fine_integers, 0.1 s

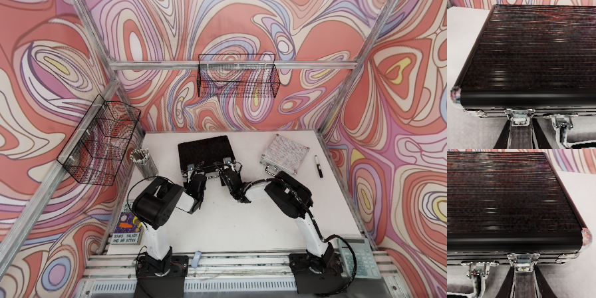R 436 37 26, 87 18 -46, 21 -98 3, 21. L 396 215 27, 86 20 -48, 23 -97 -1, 21. Camera -125 62 892, 64 -1 -77, -2 -100 0
43603,3708,2594,-25937,-2991,-15832,2136,39589,21451,2697,-25805,-2870,-15375,2107

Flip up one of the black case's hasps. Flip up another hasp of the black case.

41050,2145,1014,-28571,-3729,-11813,1603,36548,21814,1372,-27744,-2811,-11736,1634
